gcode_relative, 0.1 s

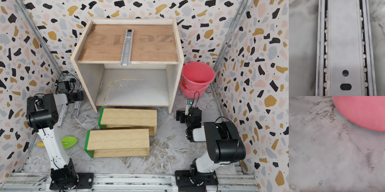R 361 -317 61, 88 -10 -46, -6 -99 9, 91. L 539 400 14, 70 3 -71, 3 -100 -1, 61. Camera -160 -49 878, 62 -1 -79, -2 -100 0

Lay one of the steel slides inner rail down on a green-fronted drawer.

T2 G91 G1 X-0.3 Y-2.2 Z-1.1 A0.0 B0.2 C0.0 S59.6
